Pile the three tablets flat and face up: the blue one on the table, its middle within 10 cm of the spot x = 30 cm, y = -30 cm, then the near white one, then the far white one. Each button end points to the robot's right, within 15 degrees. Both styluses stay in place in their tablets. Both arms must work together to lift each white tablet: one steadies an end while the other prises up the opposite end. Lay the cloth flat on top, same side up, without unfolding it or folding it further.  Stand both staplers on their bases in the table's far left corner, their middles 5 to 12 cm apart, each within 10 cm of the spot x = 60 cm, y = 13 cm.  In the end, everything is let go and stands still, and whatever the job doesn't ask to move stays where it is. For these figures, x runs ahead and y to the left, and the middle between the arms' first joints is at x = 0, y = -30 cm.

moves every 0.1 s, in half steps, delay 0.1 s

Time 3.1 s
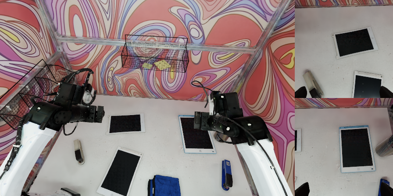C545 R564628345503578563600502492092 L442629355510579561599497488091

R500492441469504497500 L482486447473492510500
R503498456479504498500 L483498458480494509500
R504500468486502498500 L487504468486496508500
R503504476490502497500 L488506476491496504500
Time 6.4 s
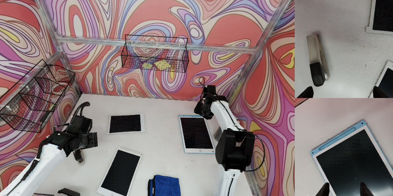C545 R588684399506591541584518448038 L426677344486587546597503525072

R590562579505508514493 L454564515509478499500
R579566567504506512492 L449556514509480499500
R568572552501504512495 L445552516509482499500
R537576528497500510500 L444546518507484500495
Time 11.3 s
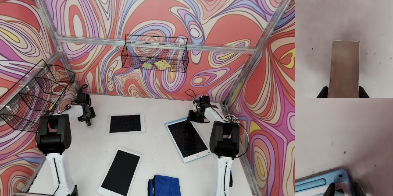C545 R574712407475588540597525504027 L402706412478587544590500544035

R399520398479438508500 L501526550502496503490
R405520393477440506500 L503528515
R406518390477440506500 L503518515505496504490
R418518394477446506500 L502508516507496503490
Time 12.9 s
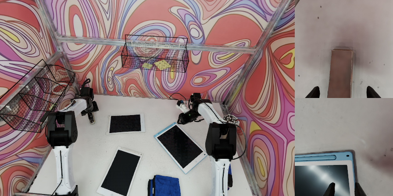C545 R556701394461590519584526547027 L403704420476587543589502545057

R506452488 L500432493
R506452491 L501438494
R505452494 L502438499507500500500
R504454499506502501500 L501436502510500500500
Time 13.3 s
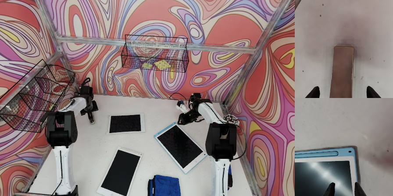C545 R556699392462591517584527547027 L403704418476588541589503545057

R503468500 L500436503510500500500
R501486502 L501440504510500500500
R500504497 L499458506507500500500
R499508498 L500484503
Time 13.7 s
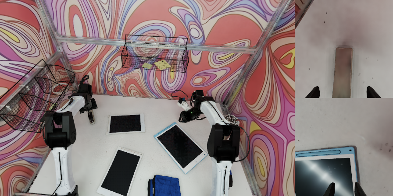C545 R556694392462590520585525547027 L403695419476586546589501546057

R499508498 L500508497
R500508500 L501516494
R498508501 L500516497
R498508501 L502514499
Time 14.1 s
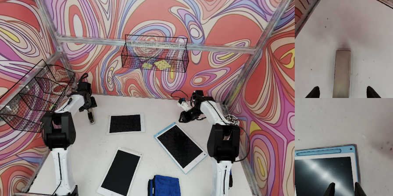C545 R557694392462590520585526547027 L403694419476586546589501546057

R498508501 L502514499
R498508501 L502514499
R498508501 L500514500
R498506501 L500512500
R498506501 L500514500
R498506501 L500512500
R478508479500494497500 L508486484
R458508458503490493500 L517458468
R434506427502484489506 L542446441492524499500
R411482416508478484506 L564432421486546498500
R404462419519474482507 L578432416485566496500
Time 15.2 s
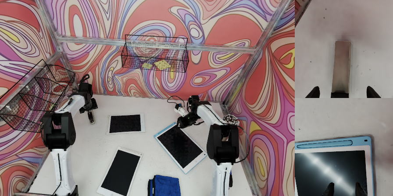C545 R548700381463592512582526552032 L407693412480589541592503539057

R408462421522476482500 L584446421484580494500
R414474419519478482506 L589474418478588493500
R418486418518480480505 L591494414475592493500
R418490416518480480506 L594498412476596490505
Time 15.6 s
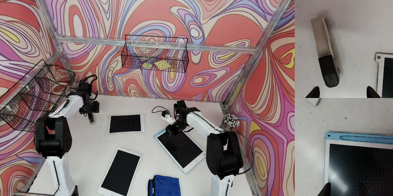C545 R533697368467594512575518564038 L417688403494592538600503508057

R419490413519482482500 L596490408479596488505
R418486416521482485506 L596480408484598484500
R420486417522484487505 L600478405486598480500
R418486418522484487507 L599478404488598476500
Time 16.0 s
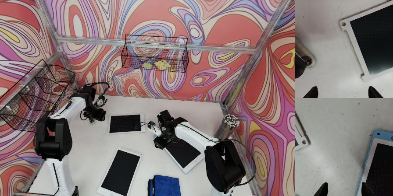C545 R515697350473595513563507577046 L432691390515597521591495460062

R418488418524486488505 L601482400490596473500
R418488418523486491506 L601482397493596469500
R421490419524488493500 L602480394495594465500
R422488420525488494506 L603476393498592460505
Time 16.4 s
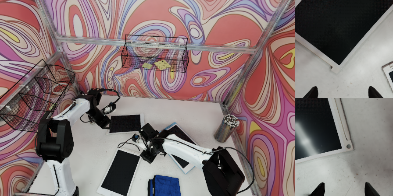C545 R498697333476596516552499585054 L446692377531595504563482425062

R420486422527488496500 L605476392499590454505
R420486422526488499506 L605474392501588450500
R419488423527488500500 L605472392502586444500
R414490426526490502506 L605476392501584443500
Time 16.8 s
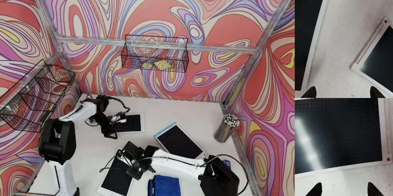C545 R484697317475594522540490591061 L461694363545588485522473406066

R408494428527488503505 L604482390502582440500
R407498434527490503506 L586504407500566448500
R412500437525490504500 L567530421496552456500
R430514456522494504500 L540550450495532469500
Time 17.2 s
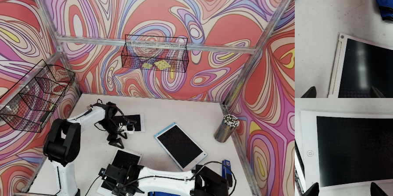C545 R469698301472592526529482594068 L474695349554578467481473406066

R447526474521498505500 L523560474496516476500
R473536497515502504500 L516552488499508481500
R484536509513506505500 L514542495500504483500
R492532513511506505500 L514530495500502486500
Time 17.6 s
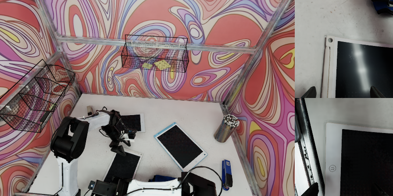C545 R463703297470591529527478594068 L475705347555575463474473407066

R498534511510504503500 L513522494498502487500
R501526509510504500500 L510510490496500488500
R503516508509504499500 L509500489495500489500
R503508508509504499500 L508494487495500489500
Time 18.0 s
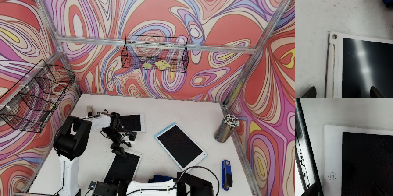C545 R462707297469590531528478593068 L476710347555575464473476407066

R503506508507502500500 L508492487493500490500
R503506508507502500500 L508492484493500490500
R505506507507502500500 L507490483490500490500
R506506505506502498500 L507492485491500491500
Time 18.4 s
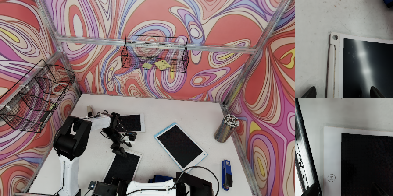C545 R462707298469589532529477593068 L476710347557574464472476407066

R507506503 L505492489494500495500
L500496490
L497498492
L497500495
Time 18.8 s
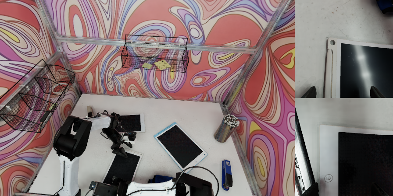C545 R463707298470589534529475592068 L477709346559571462472475407066

L498500497
hold
hold
hold
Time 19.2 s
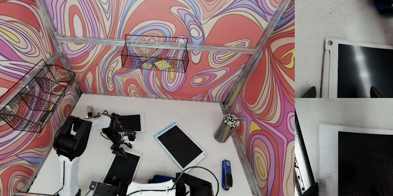C545 R463707298470589534529475592068 L477709346559571462471474408066

hold
R493484493 L501480502
R485466489 L501456502
R483480490 L501472504
R485496496 L502490510
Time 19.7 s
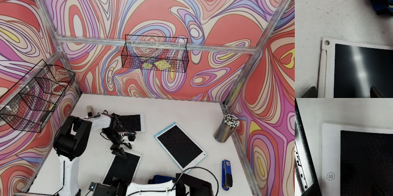C545 R462706297469589534528475593068 L477707344558571459472471409066

R494514502 L502504510508500497500
R498522504 L502512510509500499500
R498514504 L502512510508500497500
R498506504 L504508509506500498500
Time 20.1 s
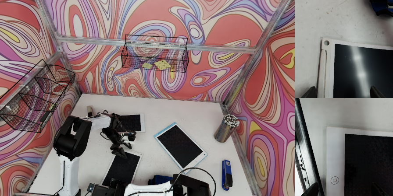C545 R462709296471590533528475593068 L477708344558571460472471408066

R495498503 L504504512506500498500
R495496503 L504502509506500498500
R498498504 L502502510506500498500
R498498504 L504502509506500498500
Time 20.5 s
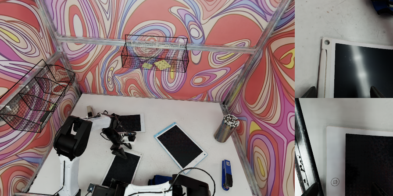C545 R461709297470589533528475593068 L477709345558571460472472408066

R498498504 L503502508
R498498504 L502500506
hold
hold
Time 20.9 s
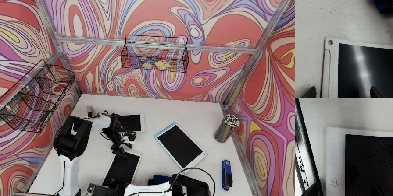C545 R461709297470589534529475592068 L477709346559571462471474408066

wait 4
R497506500 L500506500
R499514498 L499514498
R502524499 L499520498
R504530499500500497500 L498524497
R512532499 L498524497500500503500
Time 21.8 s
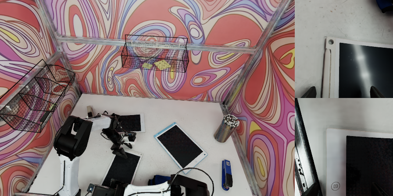C545 R461711297469589534529475592068 L477710346559571462471475408066

R513530498499500496500 L495524496
R517528496498498494500 L491526484
R518530495497498492500 L484528474497500507500
R518528495497498492500 L478528462498502511500
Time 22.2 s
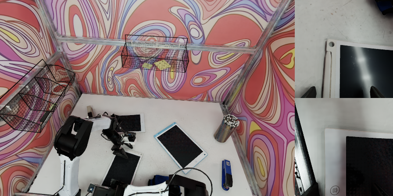C545 R460712297469589535529474592068 L478710345562569463471476407066

R518528495497498492500 L472528454498502514500
R524528510500502490500 L464528442492502520500
R533528526504504488500 L461526434488504525500
R542526542510508486500 L460524433477506531500
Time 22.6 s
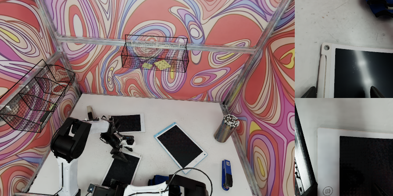C545 R460712297469589535529474592068 L478711341565567464470479407067

R551524562517512483500 L456520423462506536500
R557520575521516481500 L455512415452506539500
R565516586527522479500 L455502405443506540500
R563506586526522482500 L458484410449506536500
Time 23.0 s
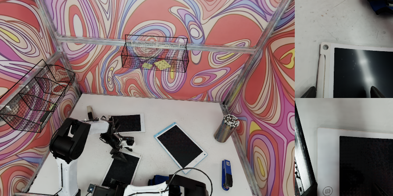C545 R460712297469588535528474592069 L478711341564568464470479407067

R560494585526522482500 L462466412453504531500
R549472588528522488500 L465452412456504528500
R541450589529522492500 L467436411457504526500
R553436592527520490500 L478426417456500524500
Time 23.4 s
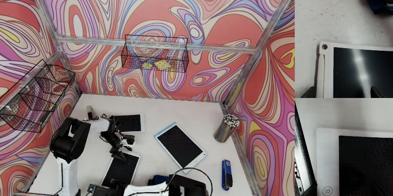C545 R460712297469588535528474592069 L477708342561570462470477408067

R567424595527518490500 L489422422456498524500
R577408600527516490500 L499428430457494523500
R586398601526514492500 L504432433456492521500
R590402596525510490500 L510448434453488521500
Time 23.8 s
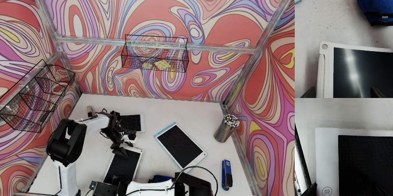C545 R464705301470589535528473592069 L480698345562570466472479406067

R596412594524506488500 L516464435451488520500
R605426597524502486500 L527478437451484520500
R613438601526502484500 L536488443449484518500
R620446608528500485500 L548496449451480517500
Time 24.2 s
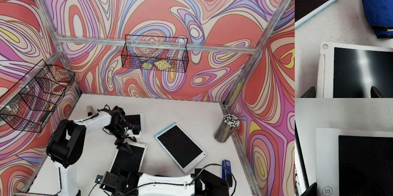C545 R473696304469590531521474594069 L487694349564571470478480405068

R624448613530498486500 L555502454448478517500
R630448622532494487500 L566506458450476516500
R629446627534490489500 L573508461450476516500
R630446633538486488500 L582508460449476514500
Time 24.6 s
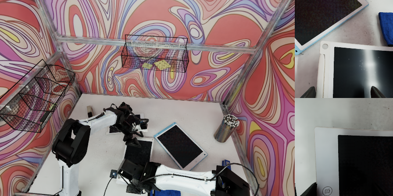C545 R490695311472592527511475596069 L499693357569569478489481403068

R628444637542484490500 L588510458449478514500
R626440641547480491500 L594512453449478514500
R622436646550476492500 L601514449449480511500
R615432649556474492500 L605514444451482510500
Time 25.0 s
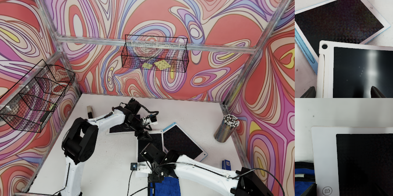C545 R510695319476594523499476597069 L511692366572569488502481402068

R605428653559470493500 L609514440453484509500
R597424655563468495500 L610514434453488506500
R586420657564466497500 L614512429455490505500
R572426655563466499500 L610514423456494504500
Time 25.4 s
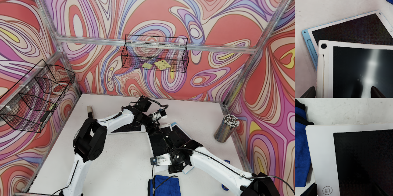C545 R535695330483597520483477596069 L526691376573569500520479404068

R562432654563464499500 L611516417460498502500
R545438651563466502500 L605520416464502501500
R534444649564466504500 L602524419467504499500
R525458639559468505500 L594530424472504498500
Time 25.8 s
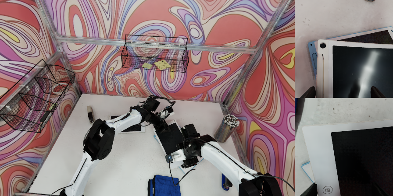C545 R551697335488597519472478594069 L535693380572569506530476408068

R519468631556470507500 L588532431476504497500
R509480624553472509500 L583534434479506495500
R505488614551476510500 L583534437484508494500
R494492607550478511500 L579532435485510493500
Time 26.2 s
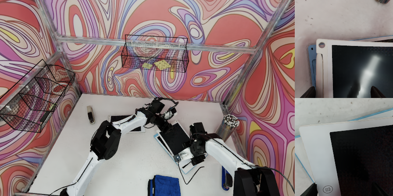C545 R561702340492598519463479591069 L540699382569571509539474411068

R485490601548480513500 L574528435487512492500
R479492585542484514500 L560526443490510492500
R475494572535488515500 L548528449491510494500
R478498545524490513500 L534522469497506495500
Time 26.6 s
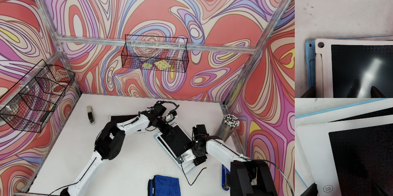C545 R565708342493598521459478588069 L542707383567574511543473414068

R482504520512492511500 L522522487500500497500
R488496501509494509500 L510510510503498498500
R495492482506496508500 L496496537507496495500
R497484475503496508500 L496488537507498495500
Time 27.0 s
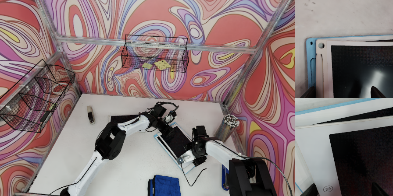C545 R565710342493597522458477588069 L542709383567574511544473414068

R499480467500496507500 L498482536505498497500
R497458468497496507500 L497458531506498498500
R495442465495494506500 L497436531508498497500
R493452469492494506500 L498444526508498497500
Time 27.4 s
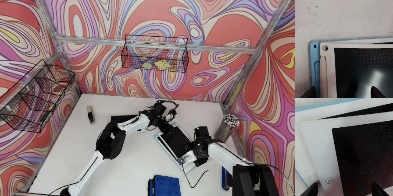C545 R566706340492597524458475587069 L542706386567574511544473414068

R492464479495496506500 L499462520508498497500
R491482480495496506500 L497480517506498498500
R492488479495496506500 L498484518506498498500
R492488481496496505500 L499482520508498497500
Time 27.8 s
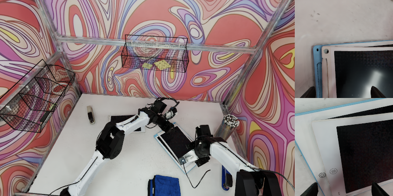C545 R566703340493597523458476587069 L541703386566574510544473414068

R491488484497496507500 L502478520509498496500
R492488489499496506500 L502482520509498496500
R493492493 L503486518508498497500
R495496496 L503486515507498495500
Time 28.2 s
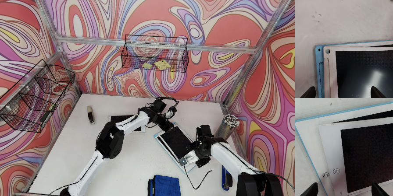C545 R565701338490597522457476587069 L541702387567574511544473414068

L504490512505498497500
L502498506
hold
hold
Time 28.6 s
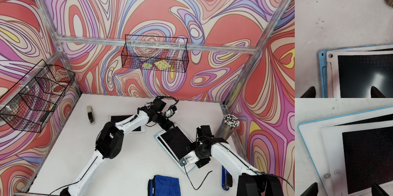C545 R565701337489597522456476587069 L542701388568572513544474414068

hold
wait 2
R488480514501510502500 L471500501497492502500
R476462524502520506500 L446498504493482505500
R448464551502544513500 L409490506490472507500
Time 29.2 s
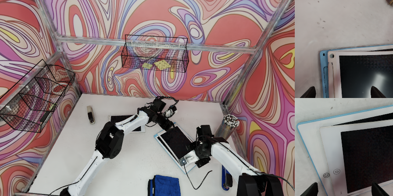C545 R564698340489597524459474587069 L539705387566574513546474415068

R424482566499564520500 L392456517493462505500
R411506572494578523500 L386428526500458500500
R410518578493590525500 L388420528502456499500
R411514589497596527500 L384436523500456500500
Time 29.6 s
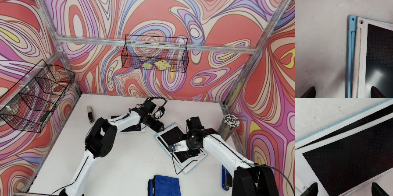C545 R549695350486595526487472595069 L519703390558579520563472428068

R411508597501598529500 L381456515495454503500
R411506599501598533500 L376472511492454503500
R410508598501596536500 L375474510491454504500
R409510596499594537500 L375474510492454503500
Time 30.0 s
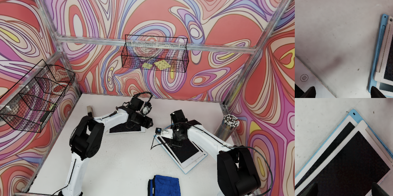C545 R536695362485594532526473593069 L502701392551581528577472443068

R408512594499594540500 L375470510493454505500
R406514596498592543500 L375474507493454505500
R408514594497590544500 L374476505491454504500
R406514596495588545500 L371482501489454505500
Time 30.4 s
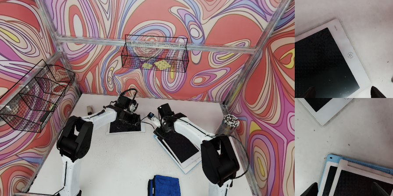C545 R519695378481590539570485570069 L479699396539584537590473467068

R405514594495586548500 L368486497487454506500
R407516590493586549500 L369488492486454505500
R408522584489584550500 L373488489486456505500
R419532576488578545500 L388500486486460505500
